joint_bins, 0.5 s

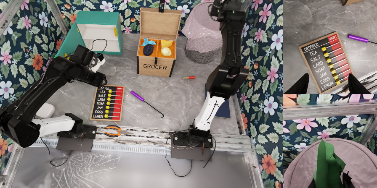R joints -8 113 124 -34 1 1, 572 -379 372, 91 -13 -40, -14 -99 0, 33. L joints -26 61 61 -64 7 -6, 214 184 191, 33 -27 -90, -38 -92 14, 62. Camera -197 -49 878, 46 3 -89, 7 -100 0

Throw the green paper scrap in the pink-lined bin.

128 129 128 128 128 128 0 128 128 128 128 128 128 167
